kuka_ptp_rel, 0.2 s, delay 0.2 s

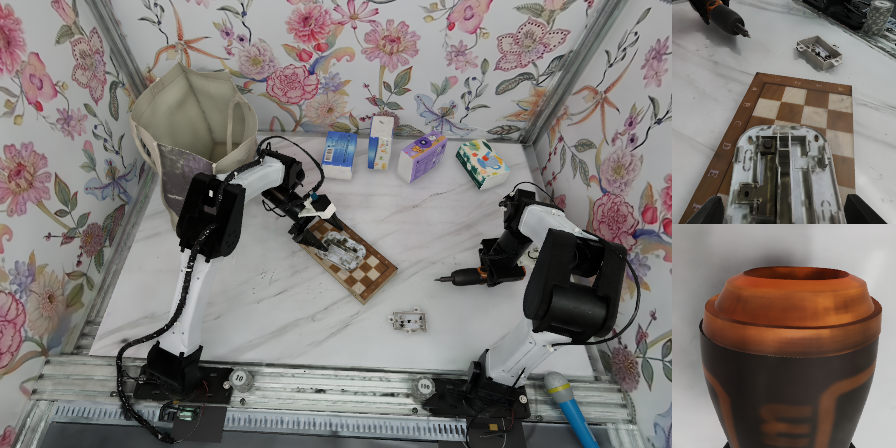R joints -14 99 60 -53 0 67, 271 -368 27, -3 1 -100, -99 -16 3, 39. L joints -21 139 109 -78 64 110, 335 17 74, -45 -79 -43, -87 49 0, 68. Camera -150 -14 859, 55 2 -83, 4 -100 0

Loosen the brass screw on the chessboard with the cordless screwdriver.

R: PTP_REL {A1 0.03, A2 0.21, A3 -0.02, A4 -0.04, A5 -0.02, A6 0.02}
R: GRIP(0.0)
L: PTP_REL {A1 0.04, A2 0.10, A3 0.32, A4 -0.27, A5 -0.01, A6 0.08}
L: GRIP(69.5)
